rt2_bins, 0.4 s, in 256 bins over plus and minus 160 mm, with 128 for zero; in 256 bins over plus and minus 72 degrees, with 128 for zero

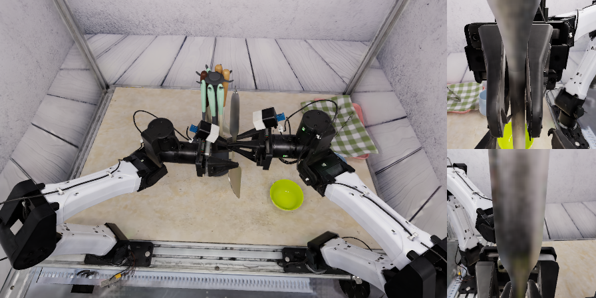R 195 -30 347, 3 100 -1, 100 -3 -2, 8. L 190 -34 298, -4 -100 0, -100 4 1, 44. Camera -142 -11 825, 56 1 -83, 3 -100 2

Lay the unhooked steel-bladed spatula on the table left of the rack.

0 128 128 128 128 128 128 255 127 127 129 128 128 128 130
